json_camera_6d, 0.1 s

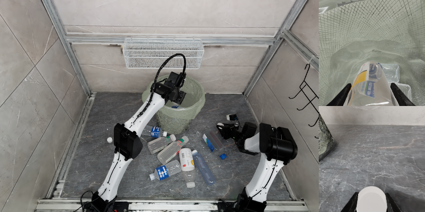R 385 125 1021, -46 -37 81, 89 -23 40, 39. L 95 -61 902, 29 -2 96, 86 45 -26, 56. Camera 874, 1 -65 -76
{"right": {"position": [0.385, 0.125, 1.021], "rotation": [-0.036, -0.899, -0.437, 0.888, -0.229, 0.399], "gripper": 0.039}, "left": {"position": [0.095, -0.061, 0.902], "rotation": [0.421, -0.895, -0.146, 0.858, 0.445, -0.255], "gripper": 0.056}}

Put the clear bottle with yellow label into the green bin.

{"right": {"position": [0.386, 0.127, 1.021], "rotation": [-0.036, -0.899, -0.436, 0.889, -0.228, 0.396], "gripper": 0.000}, "left": {"position": [0.093, -0.051, 0.907], "rotation": [0.439, -0.892, -0.110, 0.859, 0.452, -0.239], "gripper": 0.016}}
